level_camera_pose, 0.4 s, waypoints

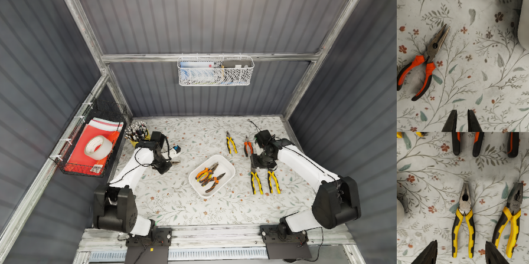R 303 771 388, 1 98 18, 100 -1 2, 51. L -175 767 374, 13 98 14, 68 1 -74, 10. Camera 884, -1 78 62, 100 1 0
R576693347501598518600499502051 L456692343513598514568501426010

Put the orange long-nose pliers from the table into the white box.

R576693347501598517600499502052 L450695356516599505531500405037
